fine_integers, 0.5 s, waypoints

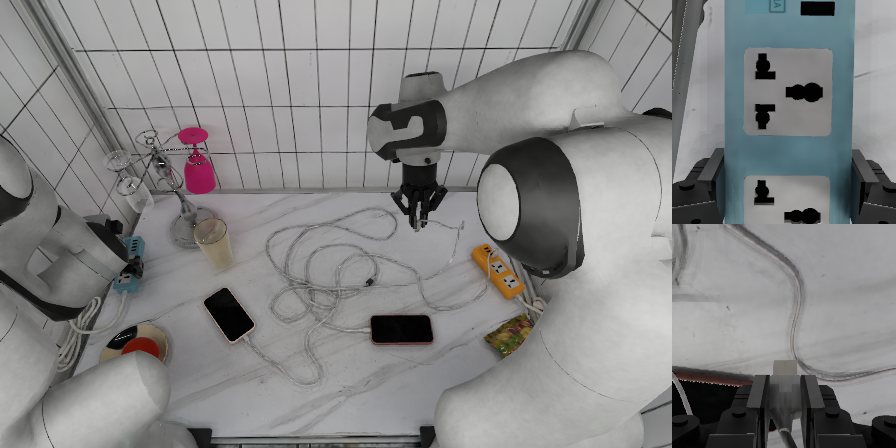R 467 -244 195, -33 -8 -94, 17 -99 2, 14. L 415 499 47, 23 3 -97, 14 -99 0, 47. Camera -111 -49 892, 63 0 -78, -1 -100 -1
46652,-24425,19506,30326,2483,-5324,1408,41490,49864,4745,-30947,-2244,-3696,4738

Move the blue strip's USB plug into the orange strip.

48580,-31825,18674,29956,5018,-5286,40,41975,49749,2586,-30852,-2346,-3941,756
